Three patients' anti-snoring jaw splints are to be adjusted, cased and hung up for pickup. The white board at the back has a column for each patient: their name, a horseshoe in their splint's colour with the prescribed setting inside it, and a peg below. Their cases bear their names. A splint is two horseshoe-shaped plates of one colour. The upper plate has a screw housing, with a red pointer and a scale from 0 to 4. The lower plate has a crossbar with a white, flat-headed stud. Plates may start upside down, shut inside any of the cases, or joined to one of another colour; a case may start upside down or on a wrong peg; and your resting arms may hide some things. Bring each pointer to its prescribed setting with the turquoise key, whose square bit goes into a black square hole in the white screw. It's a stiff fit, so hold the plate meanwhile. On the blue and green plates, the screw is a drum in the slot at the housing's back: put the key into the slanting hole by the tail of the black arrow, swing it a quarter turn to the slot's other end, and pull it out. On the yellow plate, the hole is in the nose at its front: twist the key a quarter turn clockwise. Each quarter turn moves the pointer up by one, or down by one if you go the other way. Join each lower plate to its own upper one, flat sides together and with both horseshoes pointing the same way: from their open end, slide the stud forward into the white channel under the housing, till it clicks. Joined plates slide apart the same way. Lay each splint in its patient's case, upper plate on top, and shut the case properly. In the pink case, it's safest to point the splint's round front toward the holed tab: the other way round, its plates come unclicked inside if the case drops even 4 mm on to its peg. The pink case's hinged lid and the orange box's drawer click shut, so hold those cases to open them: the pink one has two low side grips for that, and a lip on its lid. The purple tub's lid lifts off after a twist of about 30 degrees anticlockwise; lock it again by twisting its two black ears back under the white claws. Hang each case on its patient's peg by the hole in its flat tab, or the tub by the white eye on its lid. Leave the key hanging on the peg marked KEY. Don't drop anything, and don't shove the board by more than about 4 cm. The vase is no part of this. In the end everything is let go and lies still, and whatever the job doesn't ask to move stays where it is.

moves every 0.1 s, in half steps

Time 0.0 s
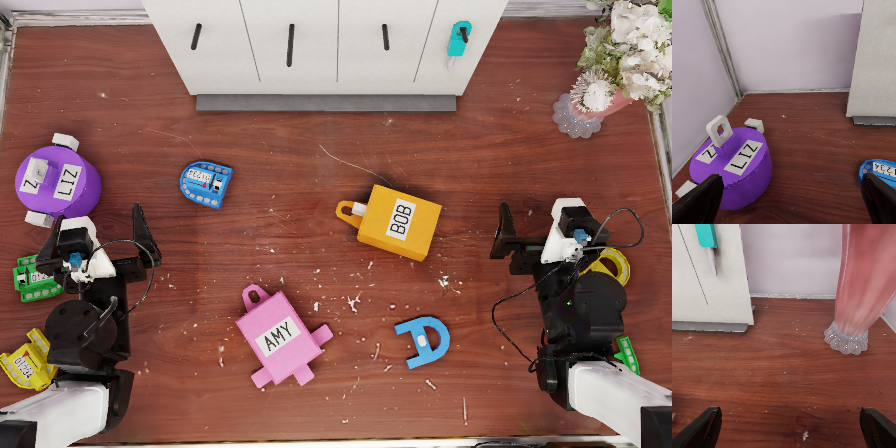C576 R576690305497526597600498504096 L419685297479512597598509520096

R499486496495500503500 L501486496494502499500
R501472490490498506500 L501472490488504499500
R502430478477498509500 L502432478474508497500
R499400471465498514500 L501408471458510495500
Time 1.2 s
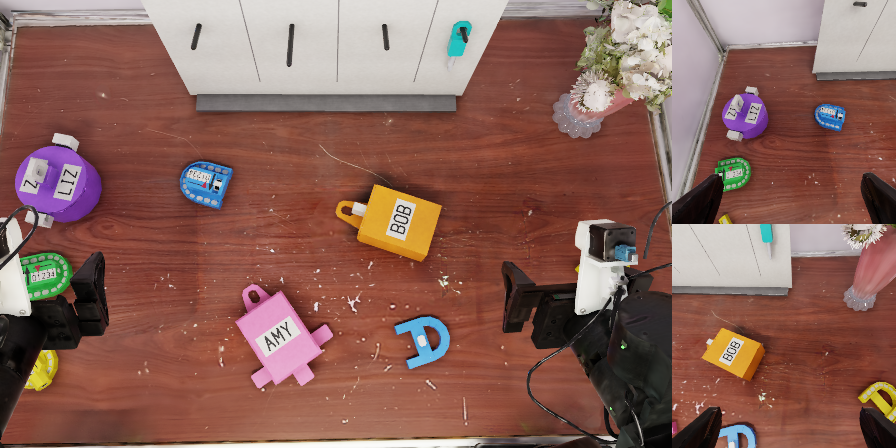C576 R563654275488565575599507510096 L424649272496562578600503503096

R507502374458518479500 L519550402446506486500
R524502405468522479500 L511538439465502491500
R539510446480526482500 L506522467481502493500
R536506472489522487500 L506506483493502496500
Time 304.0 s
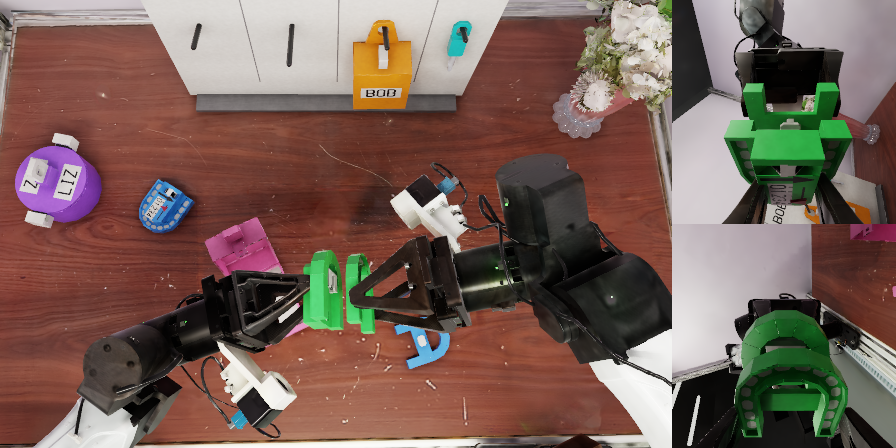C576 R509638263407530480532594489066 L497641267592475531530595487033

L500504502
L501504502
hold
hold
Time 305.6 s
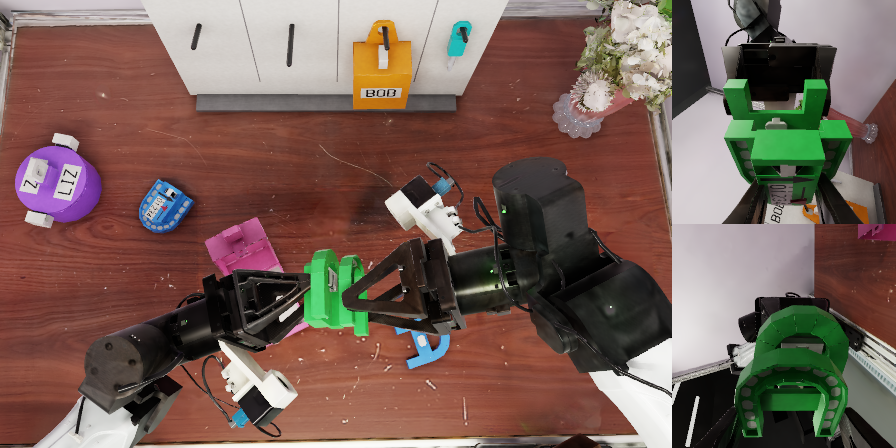C576 R507636262407530481532594489066 L497641267592476531529595486033

R481522503497504497500
R481520503
R480518505
R484518504
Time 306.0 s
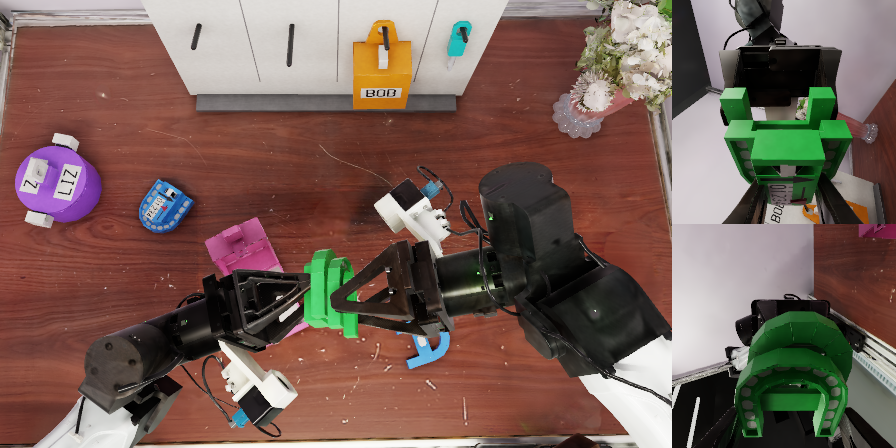C576 R505637262407530481533594489066 L497641267592476531529595486033

R486518505
R490518506
R493516504
R495516505
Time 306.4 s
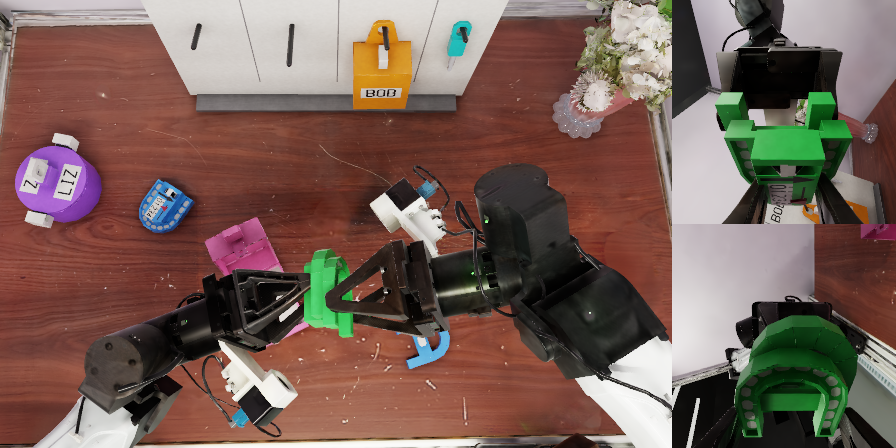C576 R504638262406530481532594489066 L497641267592476532529595486033

R497516503
R497516503
R497516503
R497516503
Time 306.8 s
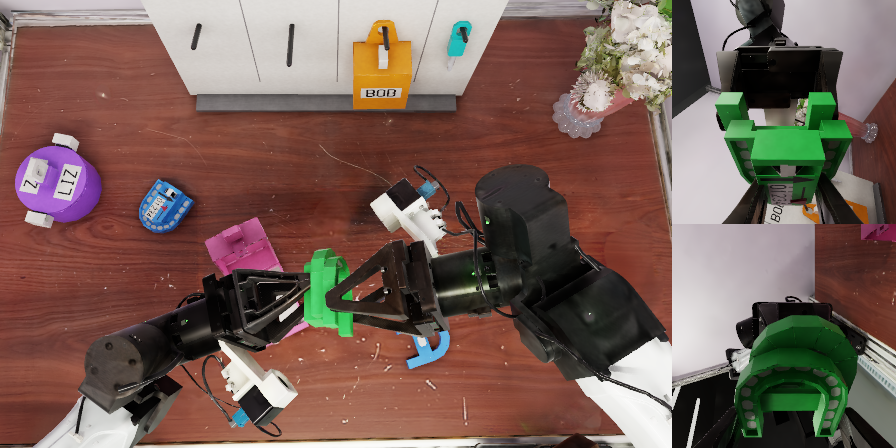C576 R504638262406530482532594489067 L497642267592476532529595486033

R497516503
R498514501
R498514501 L501496496
R498514500 L501496496
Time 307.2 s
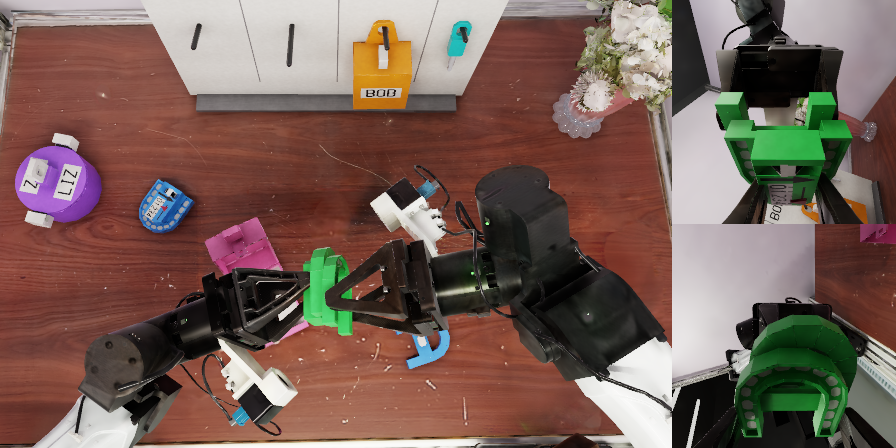C576 R504638263406530483532594489067 L497642268592477532529595486033

R498512500 L501496496
R500512498 L501496496
R503510497 L501496496
R512508495 L501496496
R518504492 L501496496
R526502494 L501496496
R529496493 L501496496
R528490495
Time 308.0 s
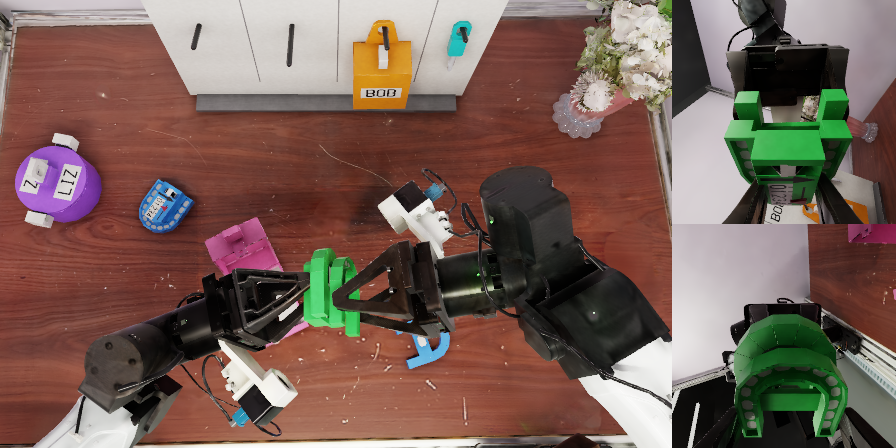C576 R506640263407532483534593487067 L497642268592476532529595486033

R524486494
R520480493
R512478495503496505500
R503476497502496507500
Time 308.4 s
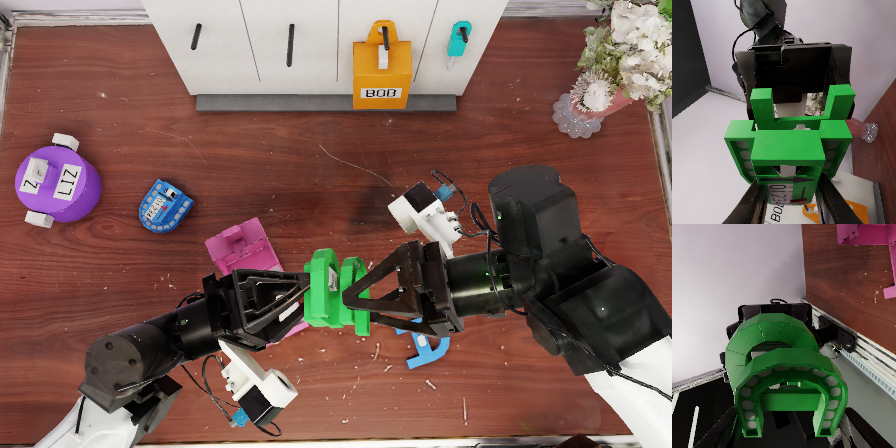C576 R508641263407533483536592486067 L497642267592476532529595486033

R499478498502496507500
R497478497502496507500
R498478500502496507500
R500478500502496507500
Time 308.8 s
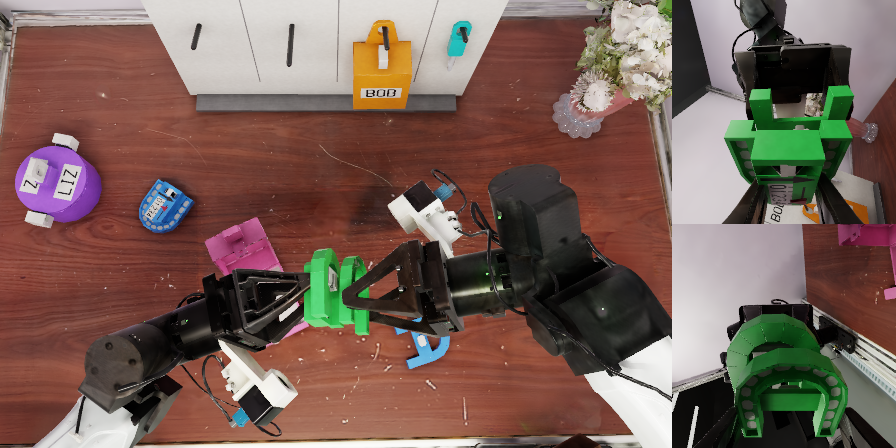C576 R508641263407533484535593486067 L497642267592476532529595486033

R500480498502496507500
R500480500502496507500
R500480500500496506500
R500480500503496505500
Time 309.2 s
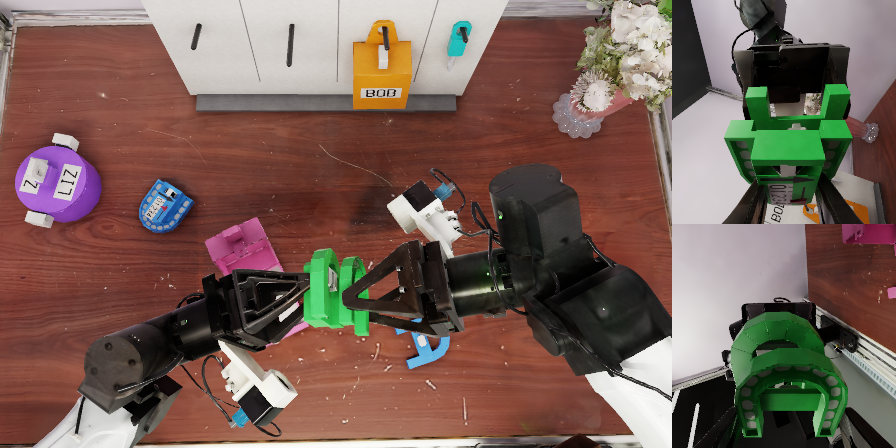C576 R508639263407532483534593487067 L497641267592476532529595486033

R498486500
hold
R500506498
R502506499
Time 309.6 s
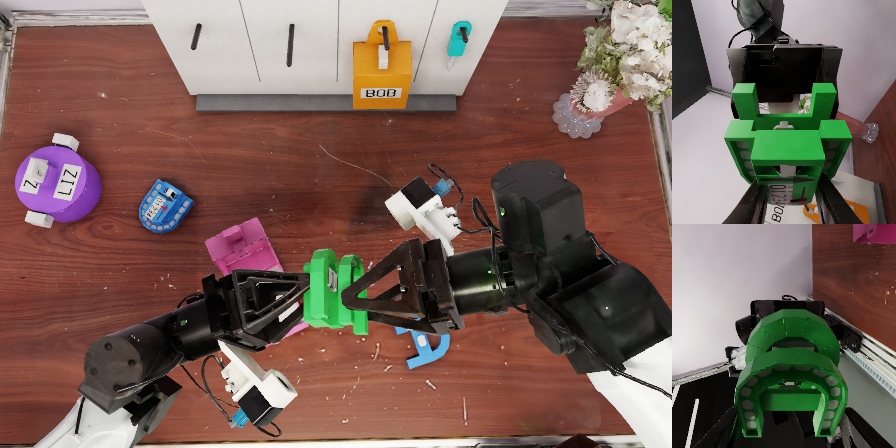C576 R508638263406530482533594489067 L497641267592476532530595486033

R502504499
hold
hold
hold
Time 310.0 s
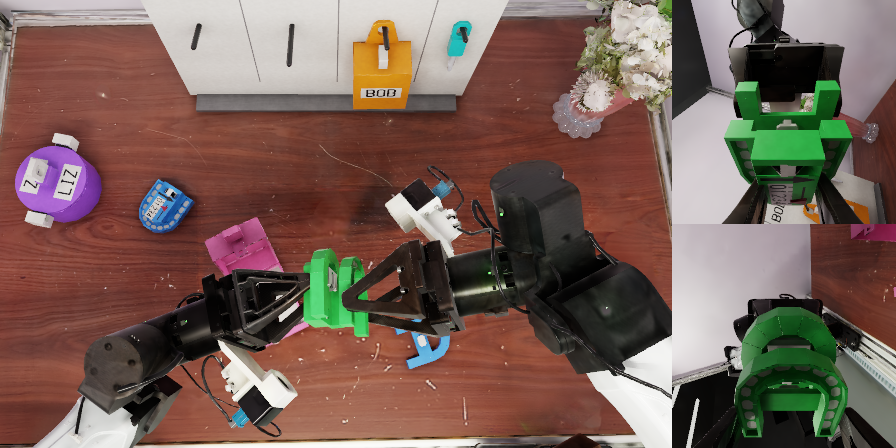C576 R508638262407531481533594488067 L497641267592476532530595486033

hold
R500500502
hold
R497502503
R495502505
R492502506
R488502505
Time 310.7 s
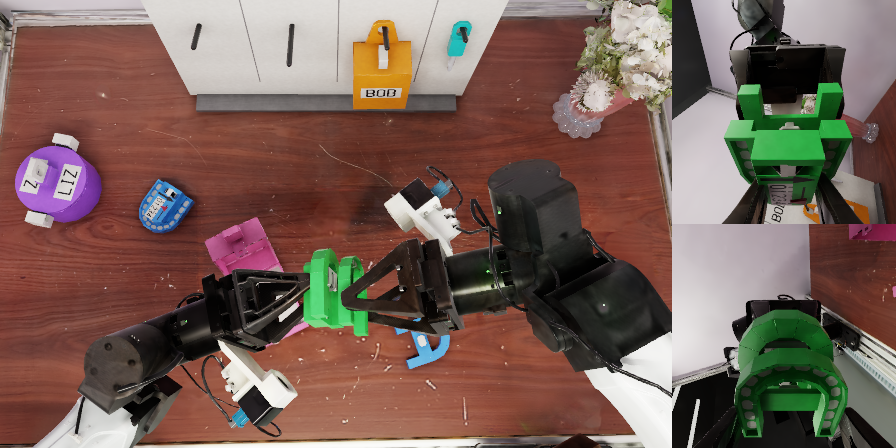C576 R507639263407531481534593488067 L497641267592476532530595486033

R484500504
R483502504
R479504503
R481508503
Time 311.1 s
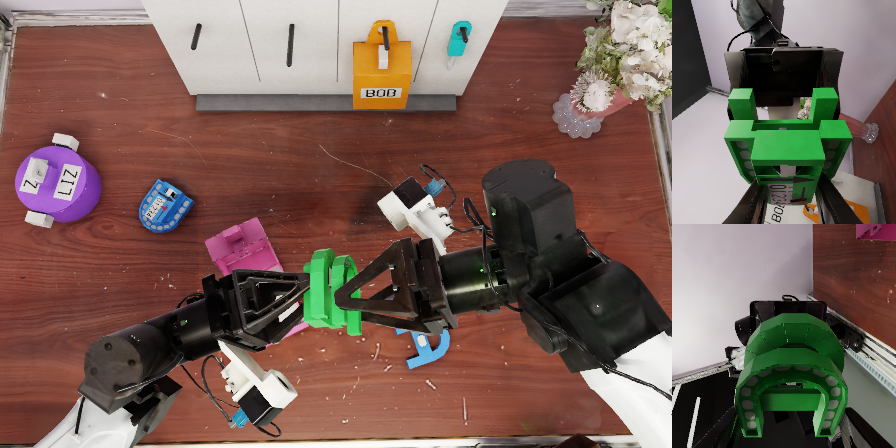C576 R506638263407530481532594489067 L497641267592476532530595486033

R482512506
R486514505
R490516506
R493516504
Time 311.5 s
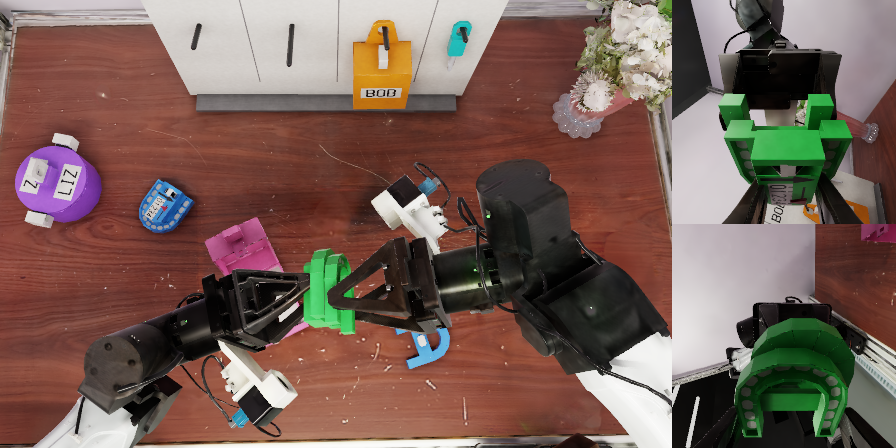C576 R504637263406530481532594489067 L497641267592476532529595486033

R493516504
R495516503
R495518503
R495514503
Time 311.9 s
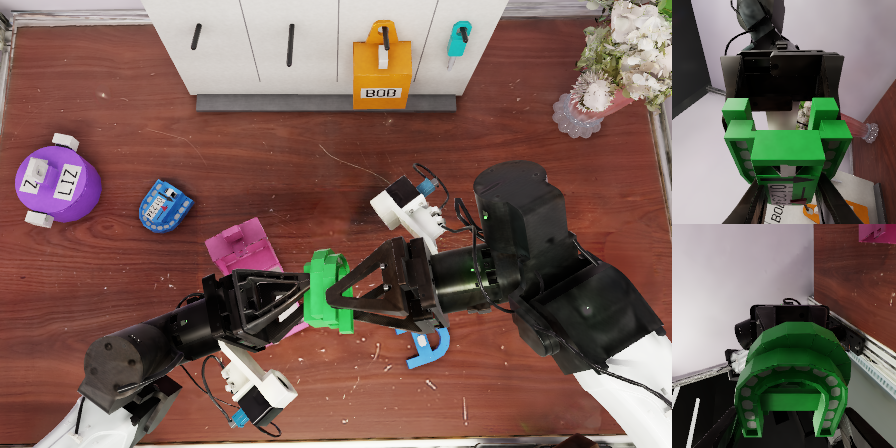C576 R504638263406530481532594489067 L497641267592476532529595486033

R498510501
R498510501
R498510501
R498508501
R500510502500504500500
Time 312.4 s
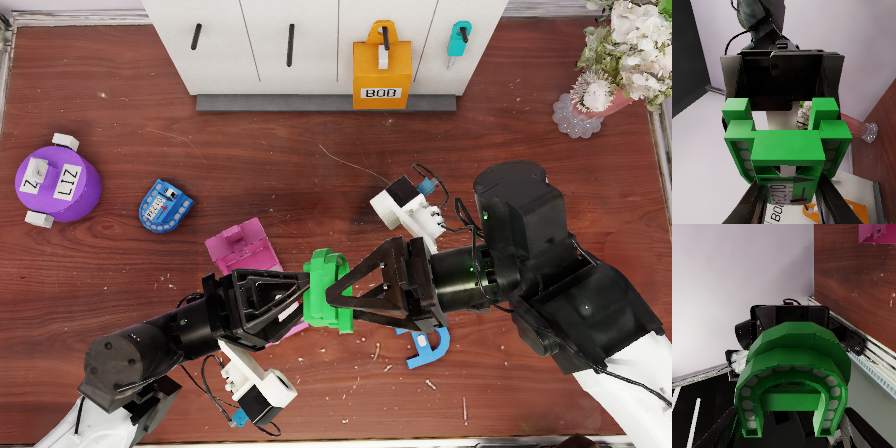C576 R504638263406530482532594488067 L497641267592476532529595486033

R501512504 L501498496
R504514509 L501496494
R505514512501504502500 L502492490504504499490
R506516518502506500500 L503490488507504498490
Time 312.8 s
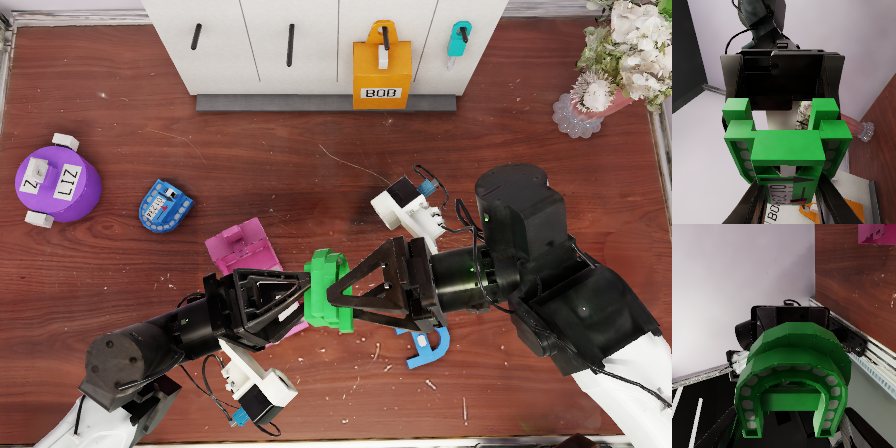C576 R504640264406528482531594487067 L497642268592478532528595485033

R505516522502506499500 L504488484507506498490
R504510526505506495500 L503484482509506496490
R501508527506506493500 L503484480509508496490
R501508527506506491500 L503484478509508496490
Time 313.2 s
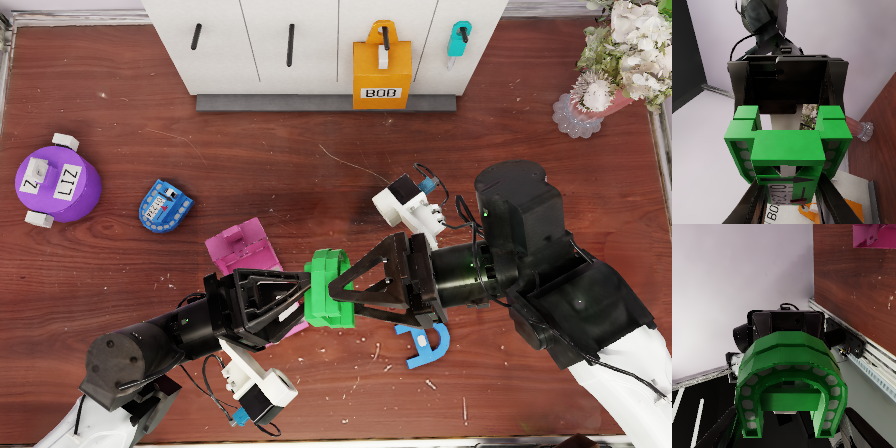C576 R504641265406528482531594487067 L497642268592478532528595485033

R500504523507506489500 L504482476509510496490
R502506523507508487500 L504482474511510497490
R502508525507508487500 L505482472511510497490
R506514533507512487500 L506476467516514496490
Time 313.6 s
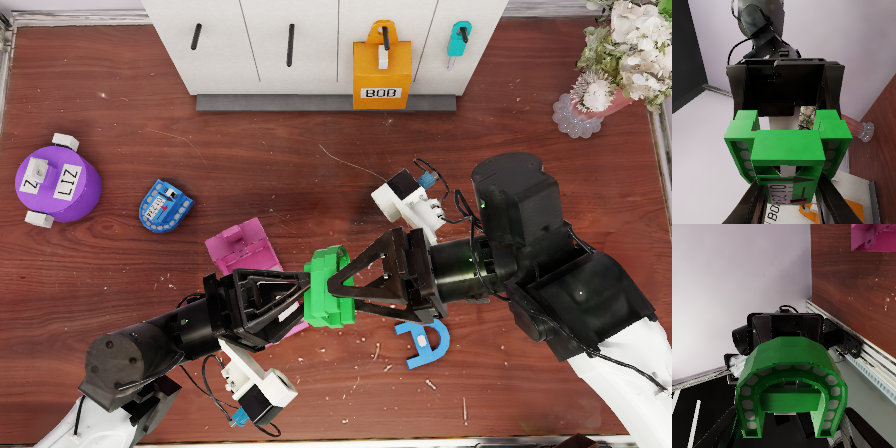C576 R504640266406530482533594488067 L497642268592477532529595485033

R507522539507514487500 L506470460518516494490
R509528546507518487500 L507462454522518493490
R511534554506520485500 L507454448527520490490
R510532556507522487500 L508456444527522492490
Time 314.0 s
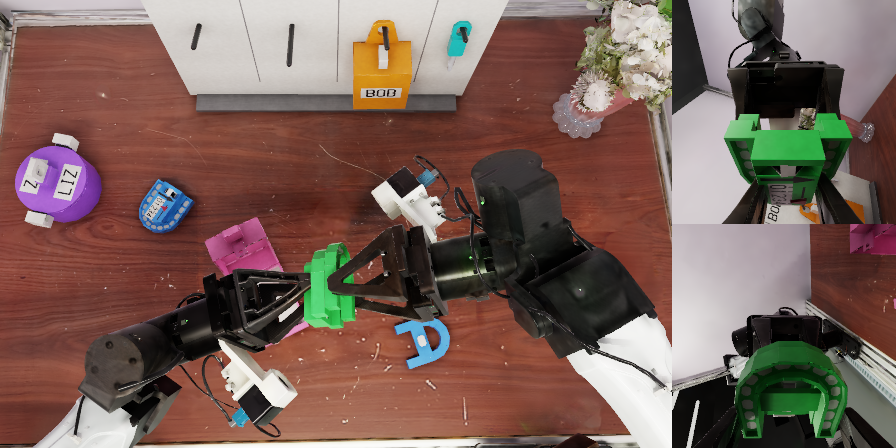C576 R504641267406531483533594488067 L497642267592477532529595485033

R510530558509522488500 L509458442525524492490
R509522552510520492500 L510468445522524495490
R508516550512518495500 L512478445519524499490
R506510551513518497500 L514486446515526500490
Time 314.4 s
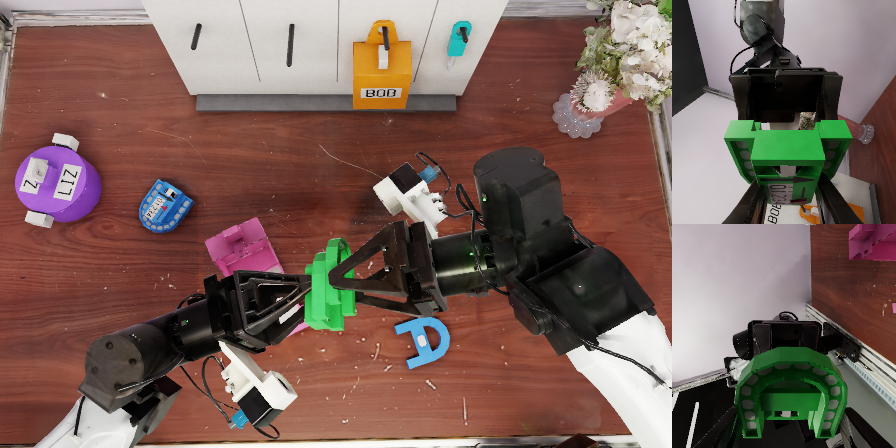C576 R504641268406530483532594488067 L497642267592477531528595485034

R505504553515516498500 L516496444512526501490
R504502542513514499500 L513496456510522501490
R504500534511510499500 L509498465508516502490
R503500528509508498500 L507498473506512500490
R503500521506504500500 L505496481506508500490
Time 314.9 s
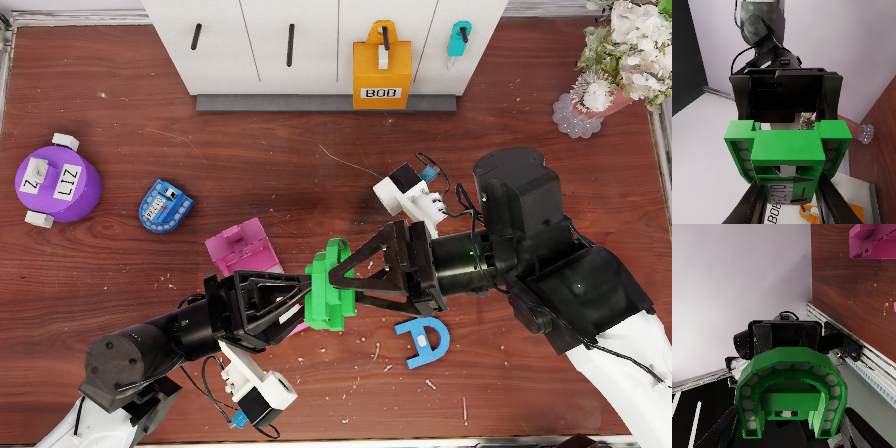C576 R504641268406530483532594488067 L497642267592477531528595485034

R502500515506502500500 L503496486504506499490
R501500511504502499500 L500496492504504499490
R501500511 L500496492
R500500506503500497500 L499496498504500499490
R500500500500500498500 L497496503502496499490
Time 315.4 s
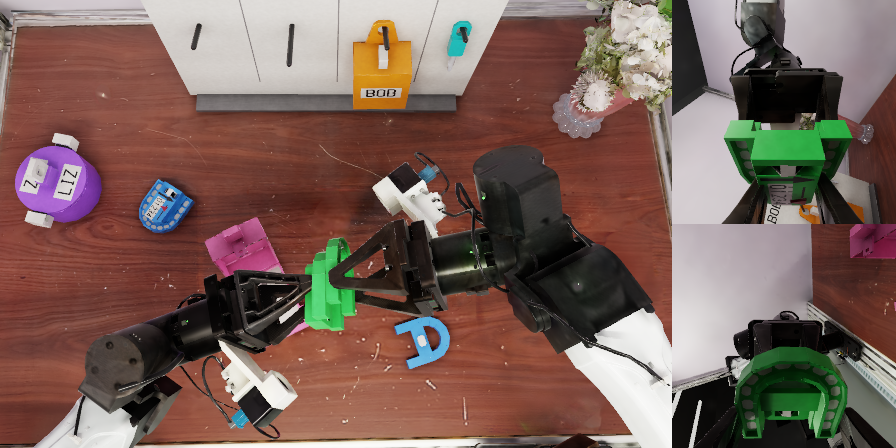C576 R504641268406529483532594488067 L497642267592477531528595485034

L497496505
L497496503
L498496501
L498496501
L498496501
L498496501
L498496501
L498496501
L498496501
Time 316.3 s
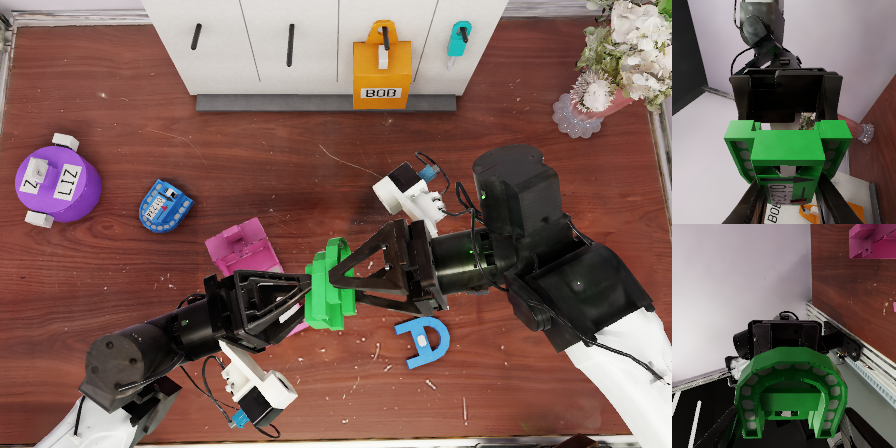C576 R504641268406530483532594488067 L497642267592477531528595485034

L498496501
L498496501
L498496501
L498496501
L498496501
L498496501
L498496501
L498496501
L498496501
L498496501
L498496501
L498496501
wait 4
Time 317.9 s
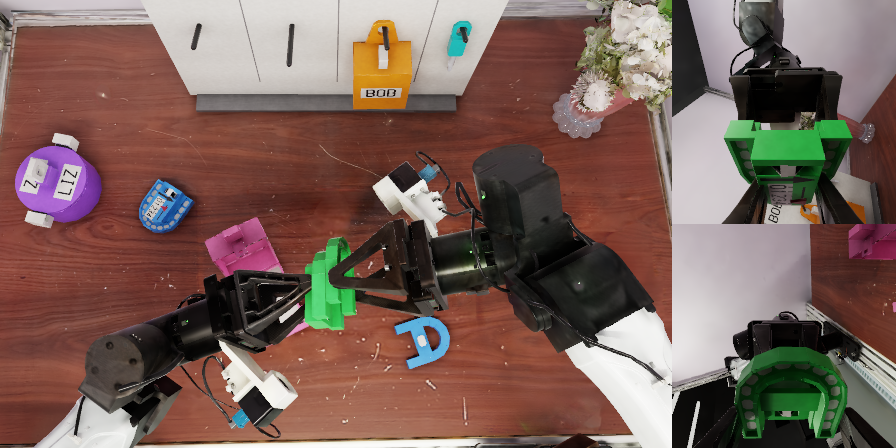C576 R504641268406530483532594488066 L497642267592477531528595485034

R500502500500498500524
R500502498500498500524
R500500498500498500514
R500496498 L504512499
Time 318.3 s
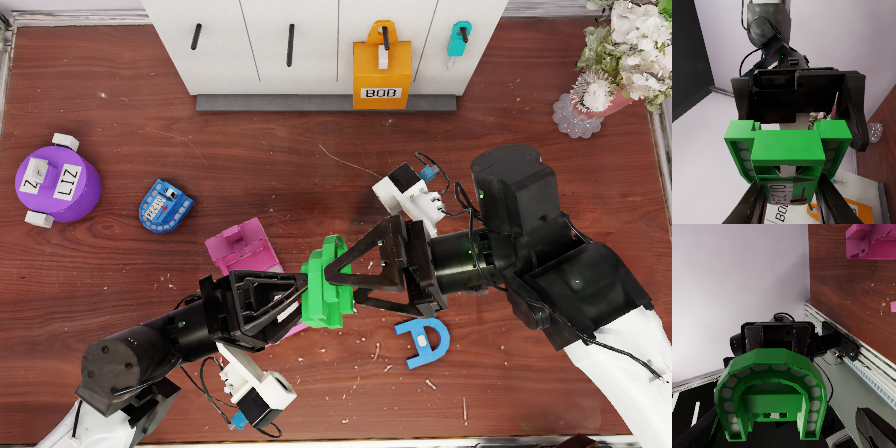C576 R504642268406531483533594488090 L496640267591475532530594488034

R500496498 L504512499
L504512499
L504512499
L504512499
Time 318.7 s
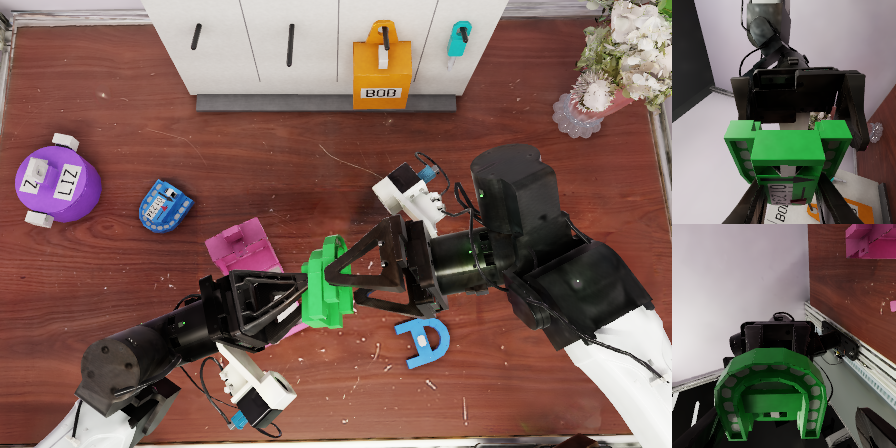C576 R504641268407531482533593488090 L496640267591475532530594488034

R512492501 L504512499
R524490504 L504512499
R547482508 L504512501
R563476506 L504510501
